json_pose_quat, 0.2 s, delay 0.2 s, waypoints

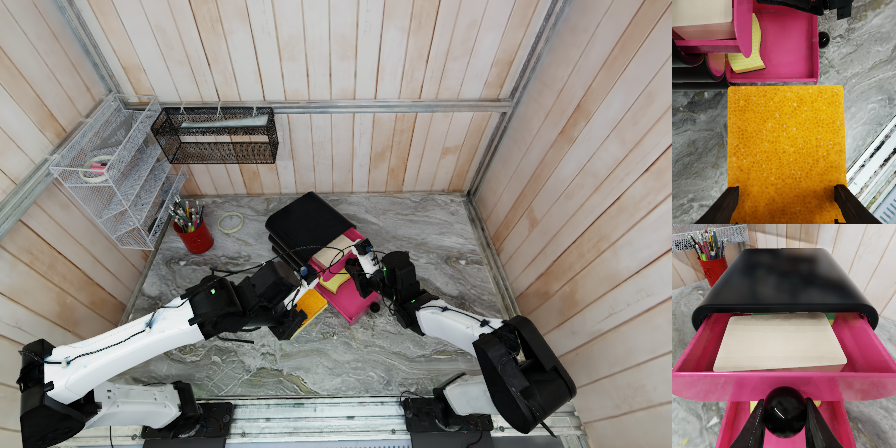R 335 -95 151, 69 61 -38, 66 -75 -1, 30. L 179 43 207, 35 -38 -86, -74 -68 0, 56. Camera -123 -49 880, 64 0 -77, -2 -100 -1
{"right": {"position": [0.335, -0.095, 0.151], "rotation": [0.200, -0.779, -0.289, -0.520], "gripper": 0.030}, "left": {"position": [0.179, 0.043, 0.207], "rotation": [0.107, 0.883, -0.387, 0.244], "gripper": 0.056}}

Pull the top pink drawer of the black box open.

{"right": {"position": [0.285, -0.134, 0.151], "rotation": [0.203, -0.771, -0.290, -0.530], "gripper": 0.026}, "left": {"gripper": 0.051}}
